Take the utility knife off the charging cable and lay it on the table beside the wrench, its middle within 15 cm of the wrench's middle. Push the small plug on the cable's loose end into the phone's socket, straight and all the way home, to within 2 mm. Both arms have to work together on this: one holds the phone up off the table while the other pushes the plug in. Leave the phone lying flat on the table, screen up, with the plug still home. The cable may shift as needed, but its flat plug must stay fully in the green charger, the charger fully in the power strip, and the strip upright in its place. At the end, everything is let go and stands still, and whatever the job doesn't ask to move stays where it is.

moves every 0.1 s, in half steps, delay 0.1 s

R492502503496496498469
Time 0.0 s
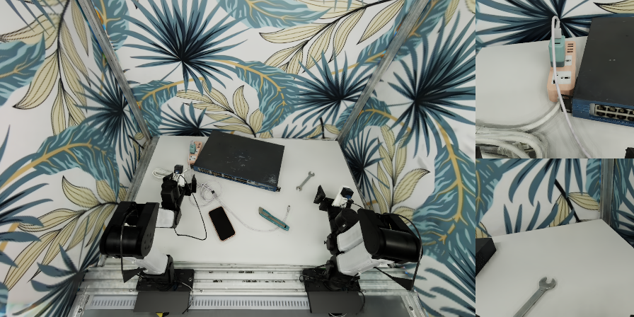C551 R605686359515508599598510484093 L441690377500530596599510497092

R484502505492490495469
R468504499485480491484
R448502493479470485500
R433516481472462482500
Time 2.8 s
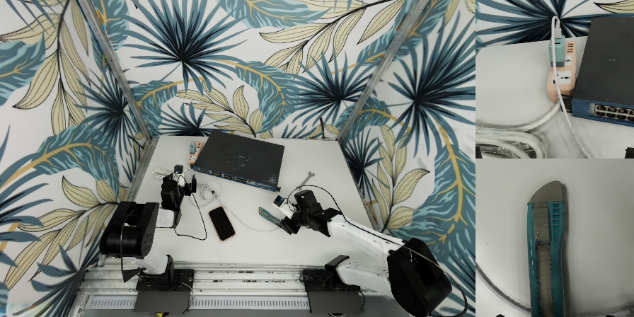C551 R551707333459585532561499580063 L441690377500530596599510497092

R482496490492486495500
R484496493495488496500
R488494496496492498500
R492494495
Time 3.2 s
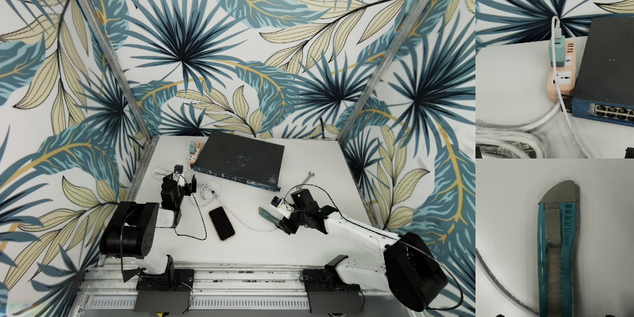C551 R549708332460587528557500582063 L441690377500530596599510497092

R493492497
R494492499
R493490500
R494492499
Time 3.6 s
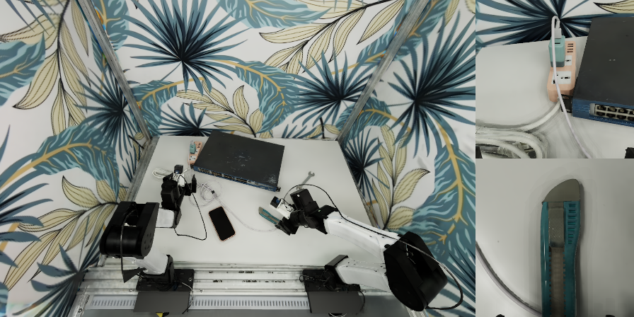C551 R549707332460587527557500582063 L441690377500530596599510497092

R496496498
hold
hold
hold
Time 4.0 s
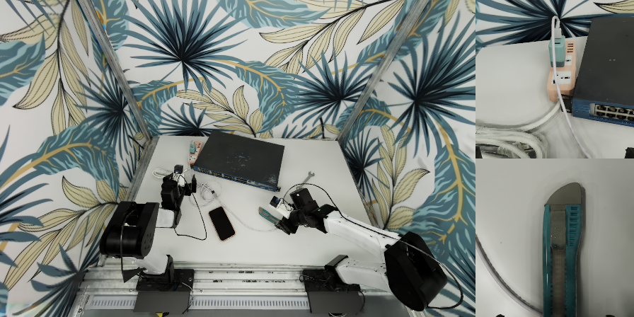C551 R549707331460588527556500583063 L441690377500530596599510497092

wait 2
R487518513
R474536523501502502500
R469546529
R468542535507506503500
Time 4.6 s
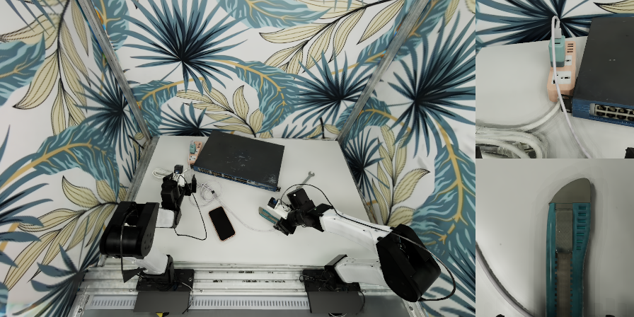C551 R547712331461589523554502584063 L441690377500530596599510497092

R475528532510508505500
R487522527510508505500
R497510521509508504494
R503510512506508501494
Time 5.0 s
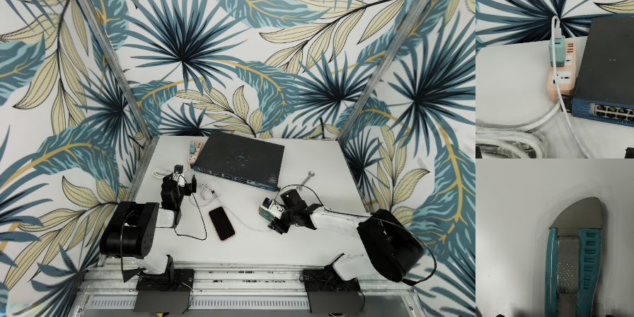C551 R543716335459588524553502585061 L441690377500530596599510497092

R508510505502508499488
R510512501502508499488
R512512500501508497488
R512512500501508497488
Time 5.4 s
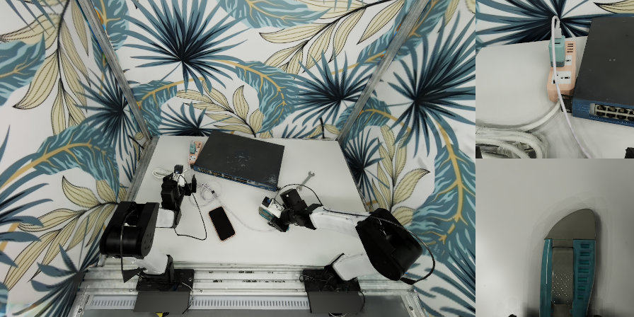C551 R542716336458587526554501584046 L441690377500530596599510497092

R511510498499506498488
R507506500500504500488
R504504500499502498488
R503502498499500498488
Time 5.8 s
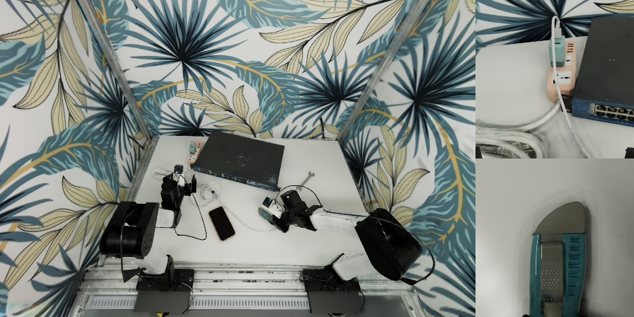C551 R543717336459587528556500583031 L441690377500530596599510497092

R503504498497500499494
R503502498499500498494
R503480498499500498494
R502458496499500498504
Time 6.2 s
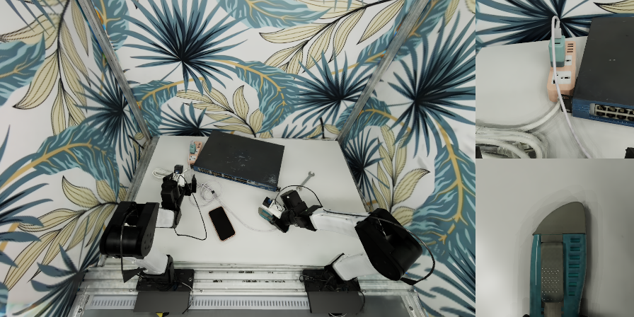C551 R543717336459587528556500583031 L441690377500530596599510497092

R503436498
R499418503
R495430508
R496456505
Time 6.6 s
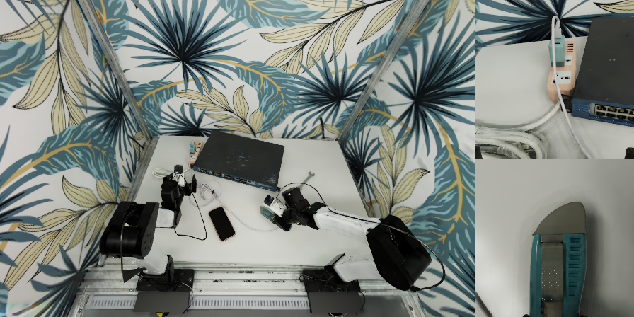C551 R544710335460588527557500582031 L441690377500530596599510497092

R499478498
R498484501
R494480506
R492478510505498504500
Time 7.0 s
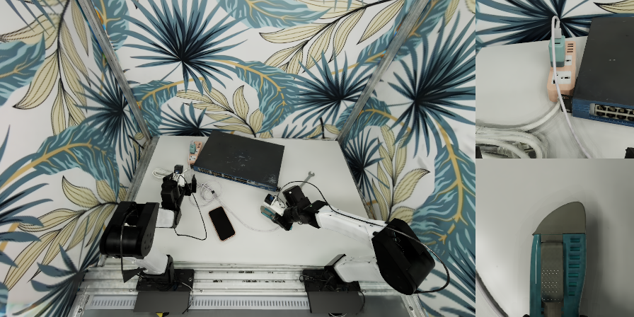C551 R545709334462589525557501582031 L441690377500530596599510497092

R490478511505498504500
R490480511506498506500
R494486506
R498494501
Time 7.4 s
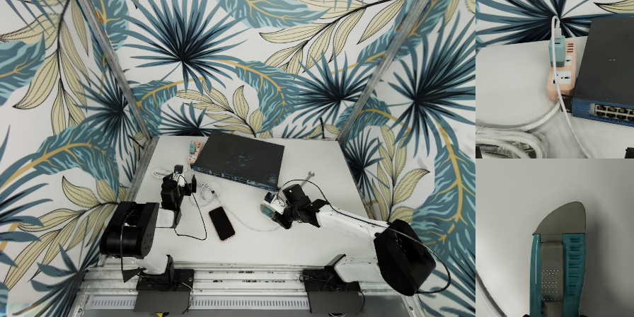C551 R544706336460588527557500582031 L441690377500530596599510497092

hold
hold
hold
hold
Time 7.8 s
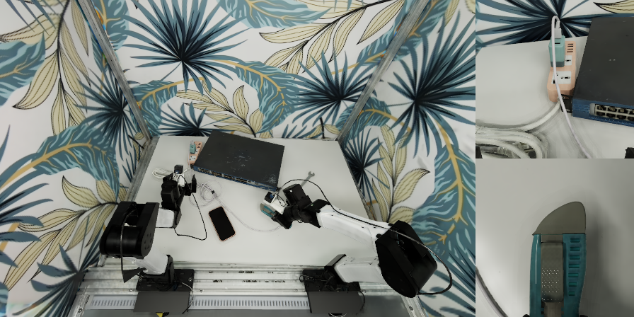C551 R543706336460587527557500582031 L441690377500530596599510497092

hold
hold
hold
hold
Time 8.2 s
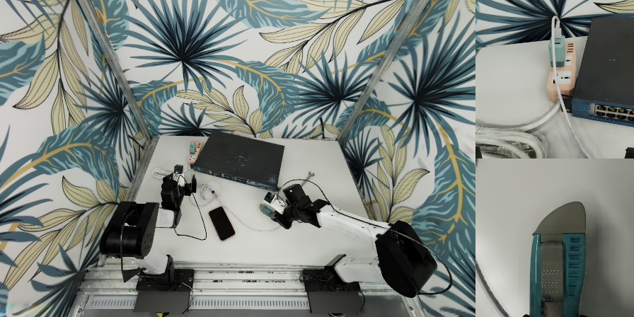C551 R543706335459587527556501583031 L441690377500530596599510497092

R523498514499510498500 L507500493493498497500
R545492526499520498500 L515502486486494497500
R568490540499528498500 L522500479479490492500
R577488544500532500500 L527496476476488492500
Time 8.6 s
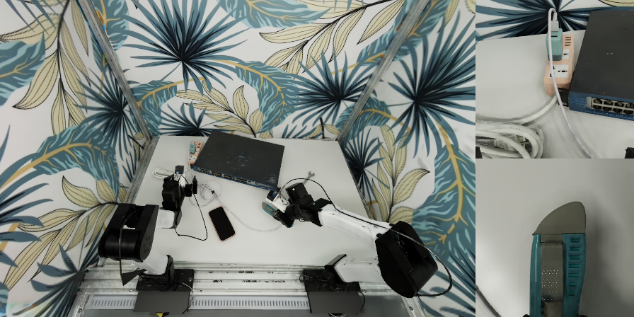C551 R547706338461587529561501579031 L443691376500534594600509497092

R577488544500532500500 L523498476470484490500
R576492542500530500500 L521504473468482490500
R574494543500530500500 L519510469463480490500
R574496543499530498500 L518514465461480491500
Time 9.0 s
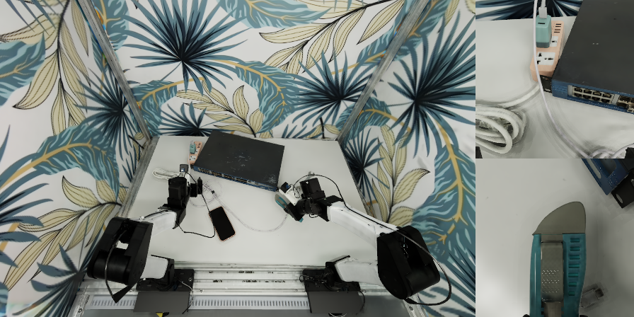C551 R561705346467587537575500566031 L449690372498545589600504500092

R547498529497520499500 L507512474471482495500
R548504531497520499500 L508510471472482494500
R558508532496524500500 L510508468471482495500
R572510542496530500500 L520498468470482493500
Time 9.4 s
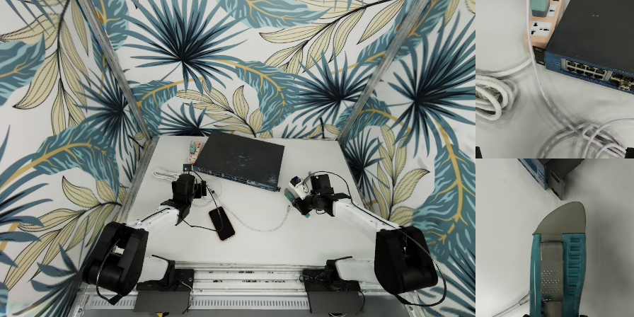C551 R570704351473587541583500555031 L453693368495559581600501506092

R555506534497522499500 L512490478480484494500
R550502537500522500500 L508494476478484495500
R557502542500526500500 L510500468473482495500
R573504551500532500500 L521496466470482493500
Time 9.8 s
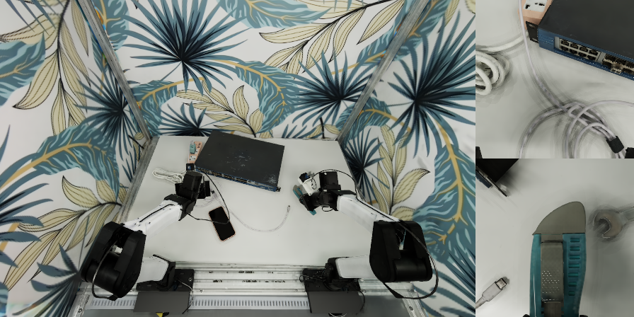C551 R580705356478587543590501544031 L457693365493568573599498511092

R559504541500526500500 L513496475478486495500
R558504539502526499500 L508506471475484497500
R563504540500530500500 L510514463470484498500
R577506551499536498500 L521508463466484495500
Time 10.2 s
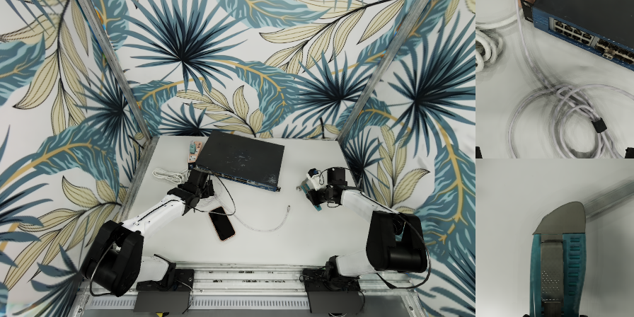C551 R590705362484587546595501532031 L461692361493577563598495517092

R563506540499530498500 L513502473475486497500
R562506539501530497500 L511504469473486495500
R568508540499532498500 L514510463469486496500
R582508548499538498500 L524510459465486494500
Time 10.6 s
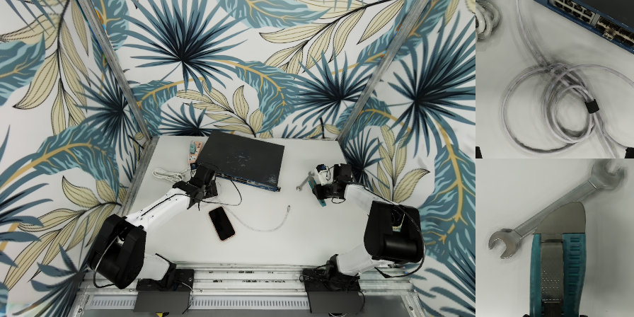C551 R599706368490587548598501519031 L464692358492584553597495524092

R568506537499532498500 L520506468473488495500
R565518535499534498500 L519508462471486495500
R565532535499536498500 L523512457465486494500
R566538537499538498500 L524510459465486494500
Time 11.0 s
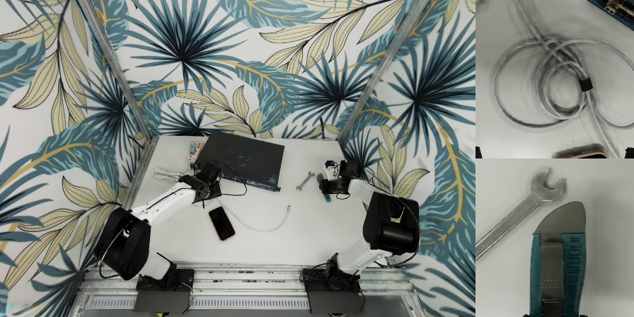C551 R608706373496587549600501506031 L468693355492590543596494529092

R559548529499538498500 L529514453459484491500
R543548523501534497500 L531516447456482490500
R531538519502526496500 L525514453461486494500
R523530514502520496500 L522516453464486495500
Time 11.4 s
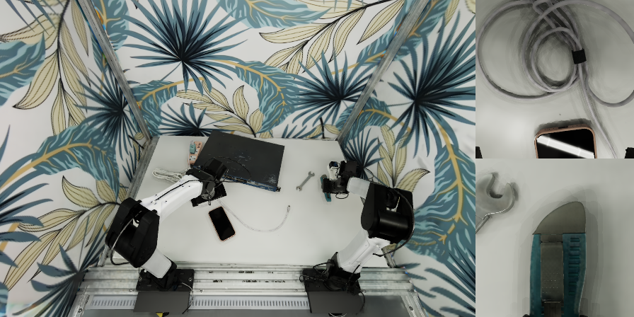C551 R614713377503588547600501492031 L473695351496596528593494536092

R517524508501514497500 L516514454466488495500
R514528503499510498500 L517512459469488496500
R511530498497508499500 L514510463472490497500
R510528496497508499500 L511506469476492499500
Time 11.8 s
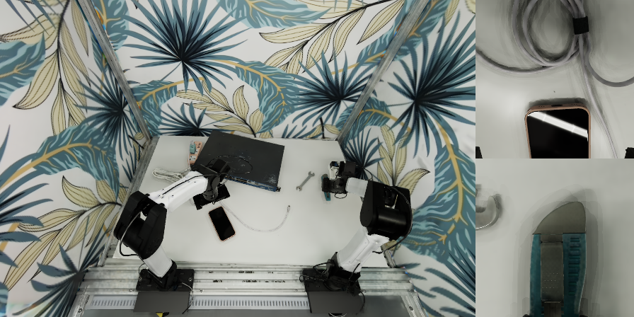C551 R616715379505587549599501488031 L477697347499599515590495542092

R508524495497508499500 L510504470478494499500
R509524492496508498500 L508504471478494499500
R508526490494508499500 L510504470478494499500
R507526489493508500500 L510506470478494499500
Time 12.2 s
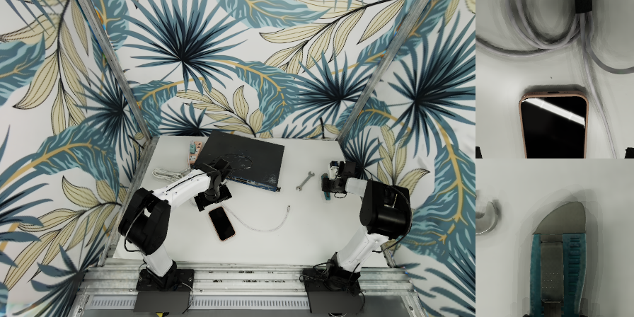C551 R616715380506586550599500488031 L479699345501600507589496545092

R505522490494506499500 L506504475482496502500
R505514492 L501500478486498504500
R503508493 L497498483489498505500
R502508492 L498496485490500504500
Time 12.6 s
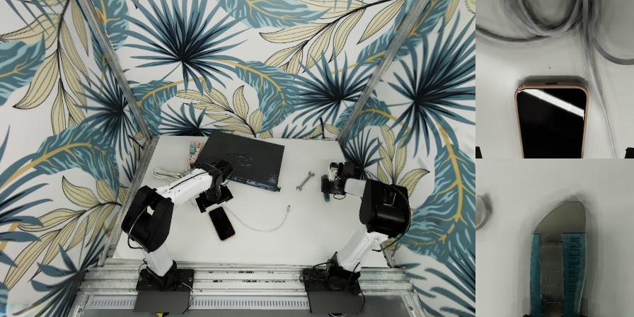C551 R616717379506587550599501486031 L480700344503600503588496547092

R502508492 L496498486492500505500
R502508492 L495498484492500505500
R502508492 L494498487493500504500
R502508492 L495498489495500503500
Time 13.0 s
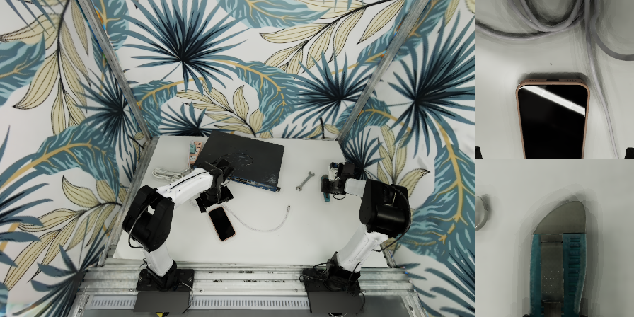C551 R616717379507586550599501486031 L480699342501600500588499547092

R500506493 L497500495
R500506493
R502506492
R500506493
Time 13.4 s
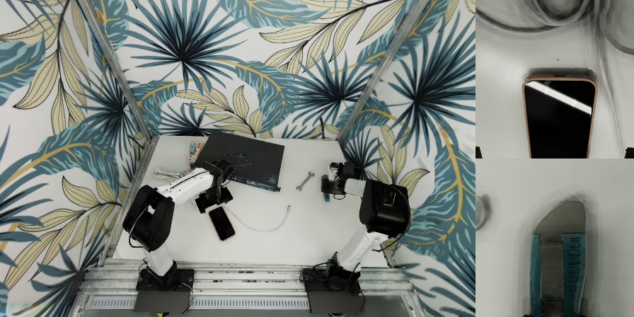C551 R616717379507586550599501486031 L480699342500600499588500547092

R500506493
R500506493
R502506492496502500528
R500506493496502500528
R500506493496500500518
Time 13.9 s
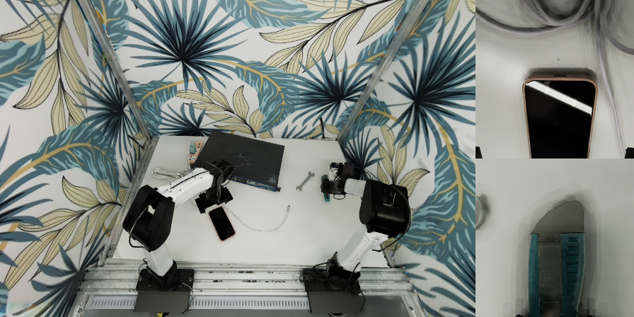C551 R617717379508586550599500485048 L480699342500600499588500547092

R496506493
R496506493
R496506493
R497494495 L504504495507500503500
R497482495 L508510490514500508500
R496468493 L512522481527500513500
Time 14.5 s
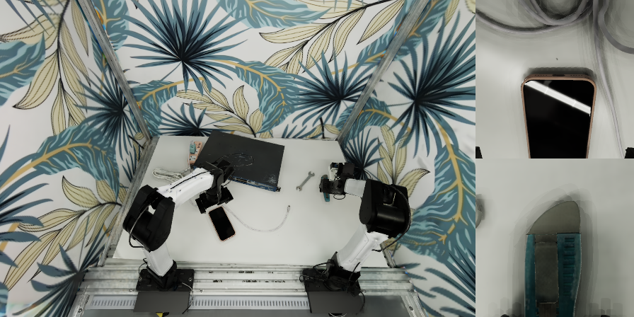C551 R617717379508587549599499485057 L481699341500600500588500547092

R497456495 L507528474539498520500
R483438480503500501500 L508522479547496522500
R471418469509502499500 L509516492553492521500
R473418479515502498500 L503508508545490514500
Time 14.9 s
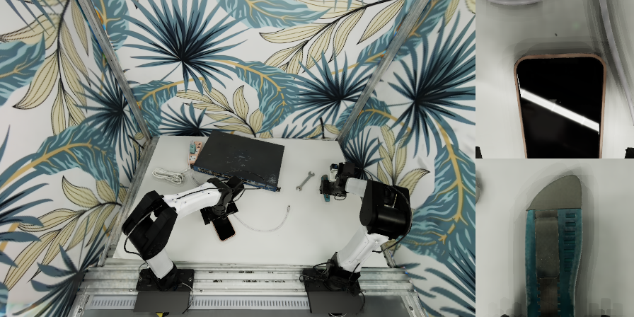C551 R616716374508590543599500484057 L484705334490599512590503543092

R457428485524504497500 L496506509541488512500
R439448486527506497500 L496502509540490510500
R426460476528506496500 L496508500539492513500
R445452499530508495500 L496504500532494510500
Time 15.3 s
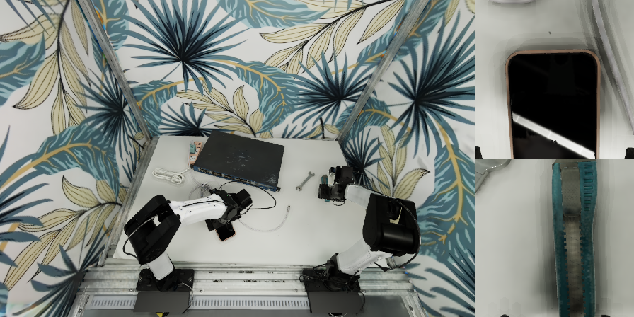C551 R606713363509590543598498483057 L487709332483594530590502544092

R453440511539510494500 L494504502534494512500
R451438512542514495500 L494508502533492515500
R435442498542512495500 L494514494534494516500
R449442509538512497500 L488516496526494515500
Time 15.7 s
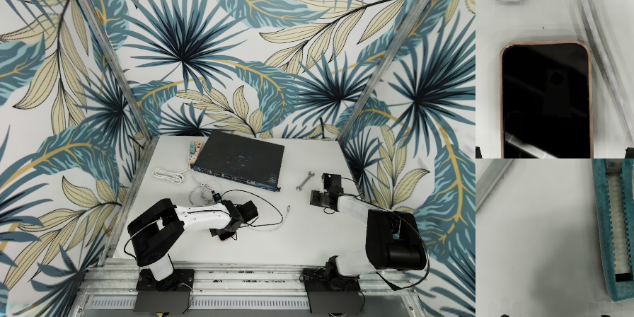C551 R598711358513587548598496481057 L489709330480589540589500545092

R451442509538514497500 L482512502522494512500
R448444504539516499500 L481508507518494510500
R435448491541518498500 L483508506518496510500
R448450500538516500500 L483508503514498510500
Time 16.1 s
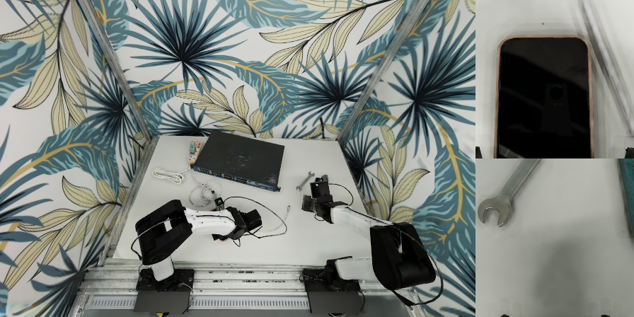C551 R589710353518582555597493479057 L490711329477585547589499546092

R453454501537520503494 L482510505511498510500
R448460497537520503494 L480512506510498508500
R435466487540520503488 L480514506507498507500
R446464494536518505488 L479510504507498507500
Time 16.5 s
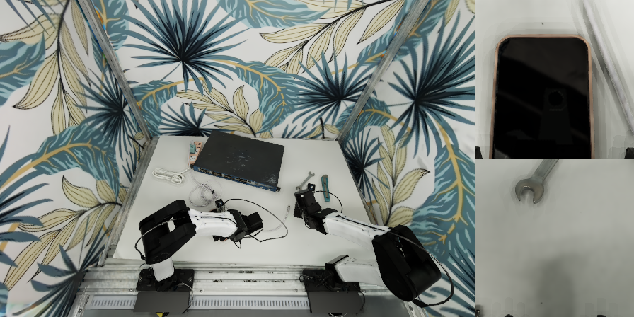C551 R579709348522576561597491476050 L490713330475584549588499547092

R454474494536522505490 L480510506504500507500
R456482490534522505495 L480512506504500507500
R450490484531520504500 L480512506505500508500
R455486488530518507500 L479512504505500508500
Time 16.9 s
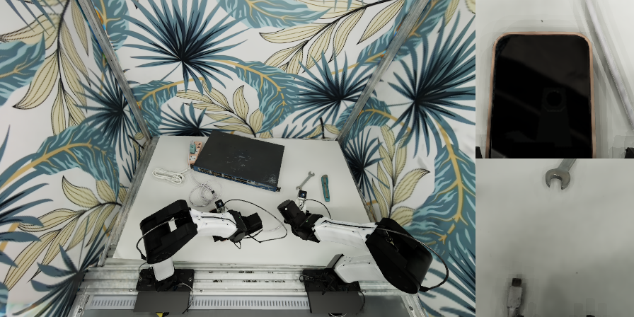C551 R570710343526570567596491472039 L490714330476583549588498547092

R469478500527518509500 L479510504505500508500
R469472508526516512500 L477508505505500508500
R464470511526514512500 L478508507505500508500
R470472512521510511500 L477508505504500510500
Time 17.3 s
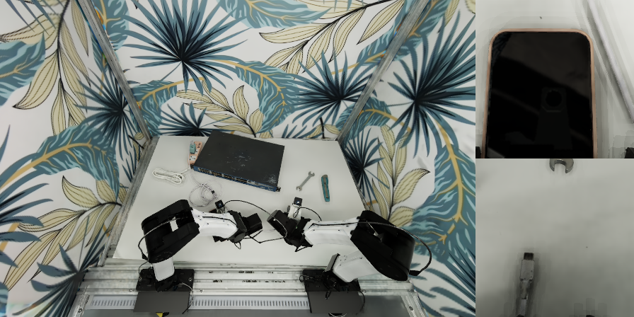C551 R566713339531565569594491467039 L490715330476583550588498547092

R478472514518508510500 L477506505504500510500
R485470517515506509500 L479504504504500510500
R483470518515504509500 L479504504505500508500
R482470516513502509500 L477504505504500510500
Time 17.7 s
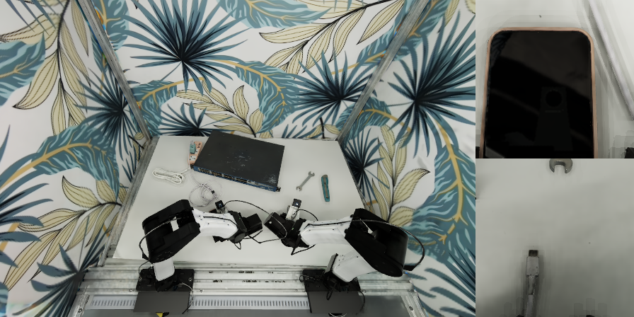C551 R565713339533563570593493464039 L490715330476583550588498547092

R480472517513502509500 L481502503503500508500
R482474513511500507500 L486500504
R488482510509500506500 L492500503
R494488506506500506500 L494500502
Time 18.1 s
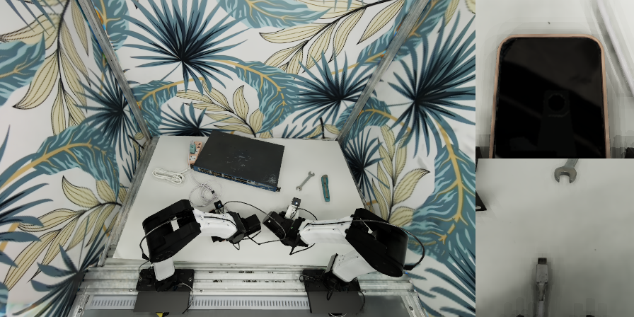C551 R564710340532561572593495463039 L488716330473582551588500547092

R496492505 L498500501
R497496502
hold
hold
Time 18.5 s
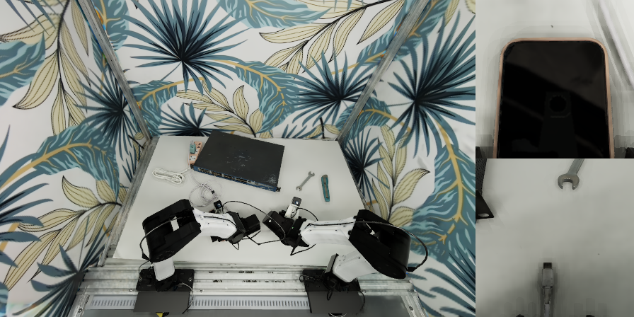C551 R563709341531560574593498463039 L487716330473581551588501547092

hold
R505514516502498499500 L500502500
R510526531 L500506500
R512540542 L500508500502502499500
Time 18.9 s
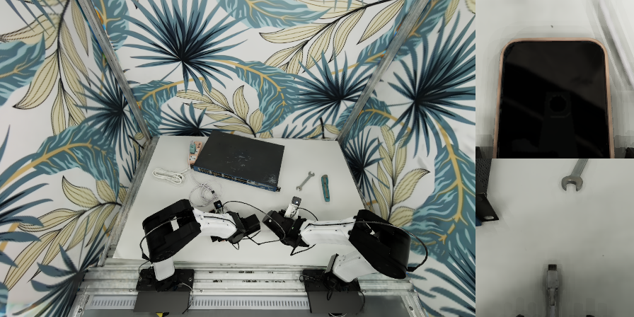C551 R562709342530559575593501463039 L487716330473581551588501547092

R514550545498494494500 L501510502
R503544531497492495500 L501508502
R494536520499490498500 L500506500
R489532509498490501500 L499506498
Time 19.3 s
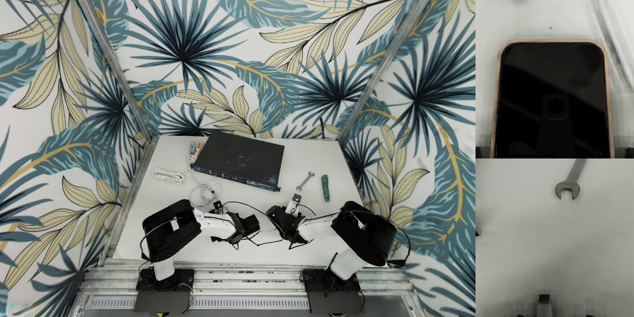C551 R566714348533557575592499461039 L487716331473581552589499546092

R494534502496492500500 L501506497
R498530497493492500500 L501506497
R498524497493494500500 L501506497
R500520496492494498462 L501506497497500499460
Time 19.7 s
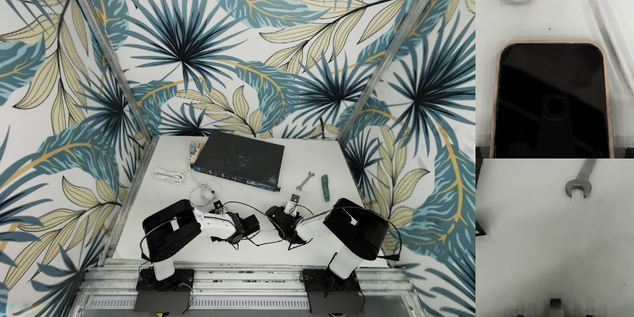C551 R565716350531556577593500462039 L487716331473581553589499546092

R501522494492496498462 L501506497497500499460
R502522492491496496484 L500506496497500499460
R502522492491496496492 L502506496496500498460
R504522491491496496492 L502506496496500498460
